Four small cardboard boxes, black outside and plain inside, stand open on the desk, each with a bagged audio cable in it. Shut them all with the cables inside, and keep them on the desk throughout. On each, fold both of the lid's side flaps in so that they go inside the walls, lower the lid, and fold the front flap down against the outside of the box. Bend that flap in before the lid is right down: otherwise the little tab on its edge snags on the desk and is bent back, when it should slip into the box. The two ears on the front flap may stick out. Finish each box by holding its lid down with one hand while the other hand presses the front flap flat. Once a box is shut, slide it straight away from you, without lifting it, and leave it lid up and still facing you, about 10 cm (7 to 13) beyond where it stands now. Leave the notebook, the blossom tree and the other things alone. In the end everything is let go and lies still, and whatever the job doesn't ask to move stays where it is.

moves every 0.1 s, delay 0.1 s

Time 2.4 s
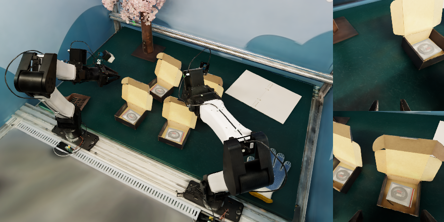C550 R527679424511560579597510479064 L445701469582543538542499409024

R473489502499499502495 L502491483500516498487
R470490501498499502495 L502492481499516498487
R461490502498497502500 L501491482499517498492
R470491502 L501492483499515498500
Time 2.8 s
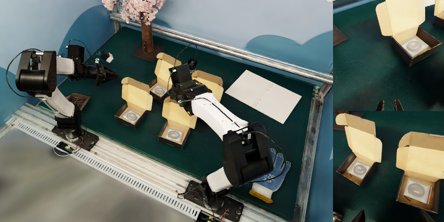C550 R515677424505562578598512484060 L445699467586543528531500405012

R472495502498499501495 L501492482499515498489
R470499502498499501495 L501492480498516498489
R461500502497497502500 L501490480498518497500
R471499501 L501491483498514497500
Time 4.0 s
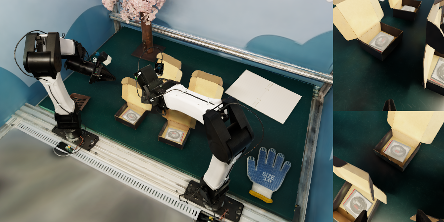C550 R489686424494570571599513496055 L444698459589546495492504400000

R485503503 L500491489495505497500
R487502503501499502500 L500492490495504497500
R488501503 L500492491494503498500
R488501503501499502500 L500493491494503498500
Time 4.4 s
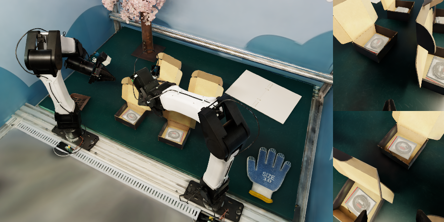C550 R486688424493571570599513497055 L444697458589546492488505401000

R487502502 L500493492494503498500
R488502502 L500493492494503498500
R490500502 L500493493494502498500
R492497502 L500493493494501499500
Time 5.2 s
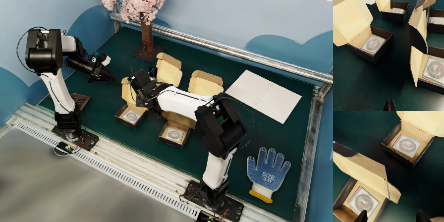C550 R484690424492571570599514498055 L443696457588545488485504401000

R495497502 L500497495496499499500
R497497502 L501498497497499499500
R498496502 L501498498
R499496502
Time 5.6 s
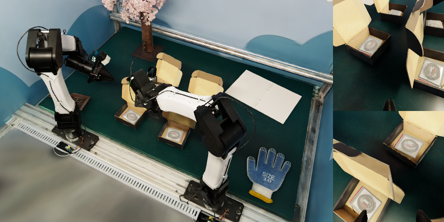C550 R483690424491570571599515498055 L443696456588545486485500401000

R500498502
hold
hold
hold
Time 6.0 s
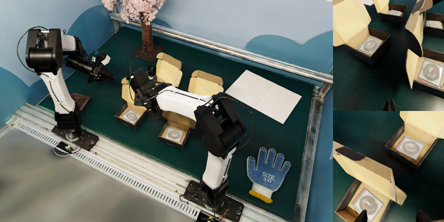C550 R482689424491570571599515498055 L443696456589544487485500401000

hold
hold
hold
hold
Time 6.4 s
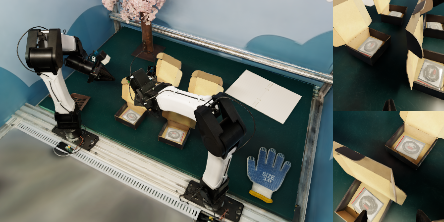C550 R483689424491570571599515498055 L444696456589544487486499401000

hold
hold
hold
hold
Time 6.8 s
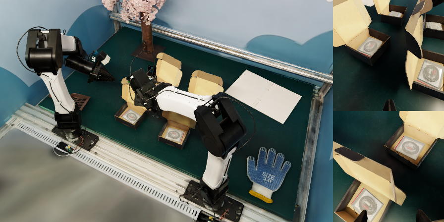C550 R483689424491570571599515498055 L444695456589544487486500401000

hold
R497504504500499500500 L505506505502499500500
R494508510501498501500 L510511509503497500500
R492517516 L518518508503497499500
R490523519501497501500 L525522506503498499500
R493525521 L528521505
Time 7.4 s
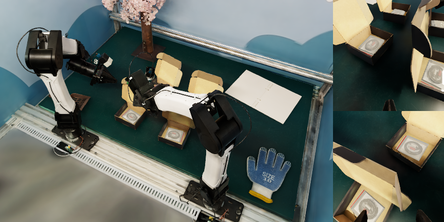C550 R480694428491570571599515498055 L448701455589544489487500401000

R495525520 L528518506502498500500
R498521517500498501500 L524513505502499500500
R499520514499499501500 L521509503502500500500
R499514504498500500500 L508502492501500500500
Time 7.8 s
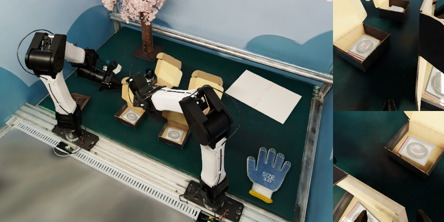C550 R480701434492569571599514497055 L455706453589544487486498401000

R498508495 L497496480501501500500
R493499487498500500500 L491492476
R491495481 L489491476500500500500
R487493478 L494494480500499500500
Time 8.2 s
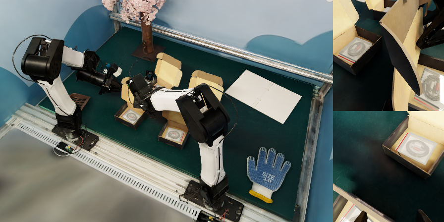C550 R479704432493571570599513497055 L454704446589544487487499401000

R487490480 L499495483500498500500
R489487487500500502500 L506496486
R490485493 L512497490
R492485497 L512499493501501500500
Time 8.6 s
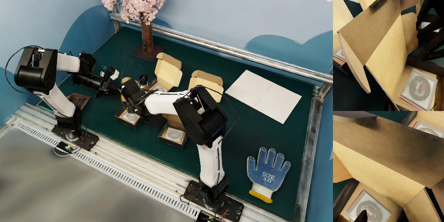C550 R474704428492572569599512498055 L454702440589544489488499401000

R492486498 L509501497
R494489498 L505501501
R495493498 L503502501501501501500
R494496500 L496502499502503501500
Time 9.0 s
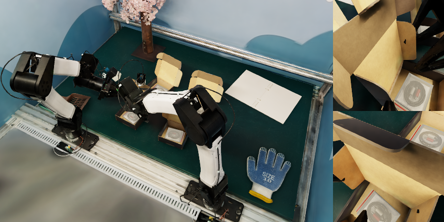C550 R473701428492571570599513498055 L456702439590543488488499401000

R490496502 L491502498502505501500
R490496502501499501500 L481498508501503501500
R491496501 L474492521500501500500
R494498498 L479490520
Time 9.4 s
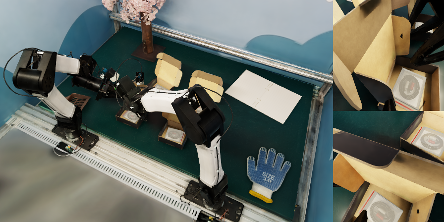C550 R471701429492571570599513498055 L451703441589544488489497401000

R496498498 L488484518500500499500
R496498498 L496478516497498500500
R502496493 L500468522497495500500
R507495487 L502462527497493500500
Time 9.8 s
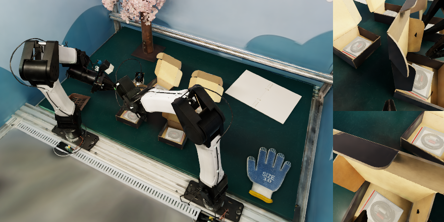C550 R471701428492571570599513498055 L448697448589544491491497400000

R513493483499499500500 L503460526497492501500
R512492484 L503470518497494501500
R511486486500498501500 L511471514498494500500
R511486485500498500500 L518470511499494500500
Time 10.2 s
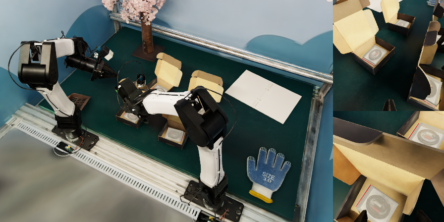C550 R473699425492571570599513498055 L449686454590544497499495400000

R514489481500497499500 L525463514502493500500
R511492484499497499500 L519469516503494500500
R510490483500494497500 L523477513504494501500
R509488482501491495500 L529484507504495501500
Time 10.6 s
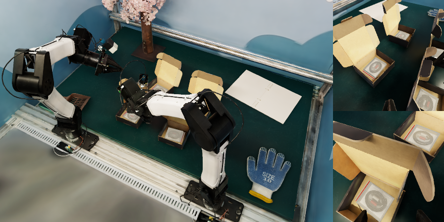C550 R475697423491570571599513499055 L455678454591542499502495400000

R511488479501489494500 L536485502505496501500
R510485478502486493500 L539490497505496501500
R509485479502485493500 L537495500504494501500
R507488480502484493500 L534500501504494501500
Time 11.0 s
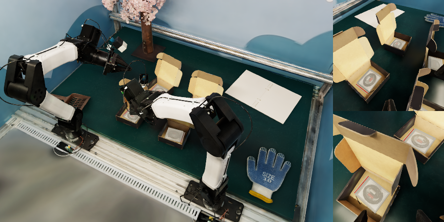C550 R478693419488568572599508509055 L467675447590543496497496400000

R506492482501486493500 L528498506505493500500
R505493482501486493500 L524497510506493499500
R504494483501486493500 L521497511507493499500
R504494483501486494500 L519497510507494499500
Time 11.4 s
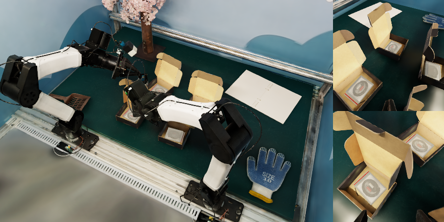C550 R479690416485567573598501520055 L475677444590544496499494400000

R504494484501487495500 L517497510507495499500
R503496486500489495500 L514497511506495498500
R502498488499492497500 L511497512506496498500
R502499489499493498500 L509500511506496499500
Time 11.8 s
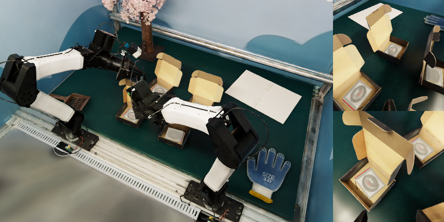C550 R480688414482566573596496528055 L478677443590544498500495400000

R502498488499493498500 L509502510506497499500
R503497488500493498500 L509504508505498500500
R503496488500494499500 L509505508505498500500
R503498489499495499500 L508502509505498500500
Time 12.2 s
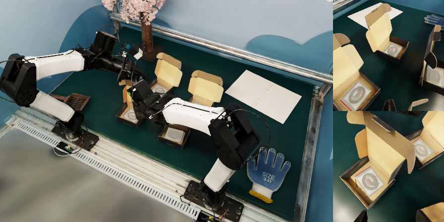C550 R481687413481566573595494530055 L479679442590544497499495400000

R502500490499495500500 L507501510505497499500
R501501491498496500500 L506499511505497499500
R501501491498496500500 L506499511505497499500
R501500492499497500500 L506498511505498499500
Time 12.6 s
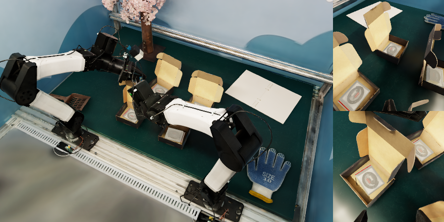C550 R481687412480566573595493532055 L479679442590544497499495400000

R501500492499497500500 L506498511505498499500
R501500493499497500500 L505497510505498499500
R501501495 L503496507505498499500
R500501497 L502495504504499499500
